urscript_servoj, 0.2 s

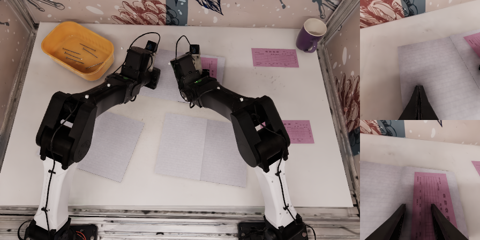R joints 31 134 94 -12 31 21, 532 -98 25, 71 -17 -68, -11 -99 13, 45. L joints -24 136 94 -1 0 0, 551 57 16, 65 -29 -70, -41 -91 0, 0. Camera -1 -3 854, 39 -4 -92, -2 -100 3
servoj([0.5348, 2.3351, 1.6441, -0.2081, 0.5458, 0.3720]) # right
rq_move(121) # right
servoj([-0.4106, 2.3675, 1.6339, -0.0181, 0.0036, -0.0070]) # left
rq_move(255) # left

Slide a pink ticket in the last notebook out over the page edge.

servoj([0.4747, 2.2758, 1.5268, -0.1764, 0.5059, 0.3247]) # right
rq_move(120) # right
servoj([-0.4097, 2.3756, 1.6453, -0.0444, 0.0062, -0.0061]) # left
